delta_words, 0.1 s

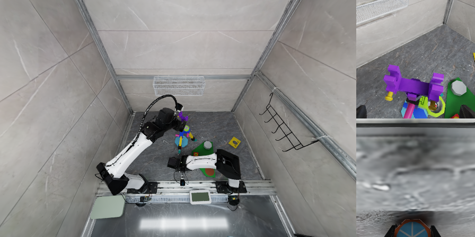R 33 891 258, -1 96 26, -100 -1 0, 35. L 11 530 445, 49 49 72, 81 3 -58, 95. Camera 910, 0 76 65, 100 0 0

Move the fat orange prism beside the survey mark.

R up 5 open 25 L right 0 open 1
